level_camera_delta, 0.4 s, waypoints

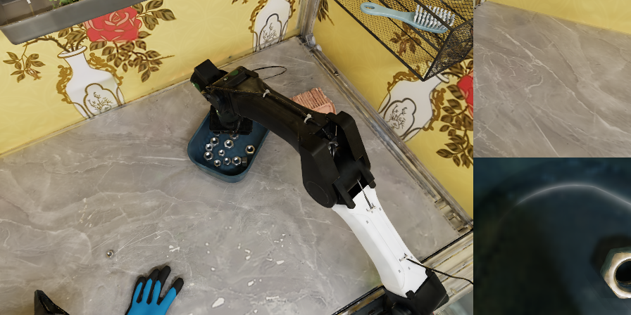R -24 725 457, 1 96 26, 100 0 -3, 38. L -396 626 11, -60 20 78, 77 -14 63, 90. Camera 744, -2 89 46, 100 2 0

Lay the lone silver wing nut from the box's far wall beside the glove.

R502507502500500499501 L500500500
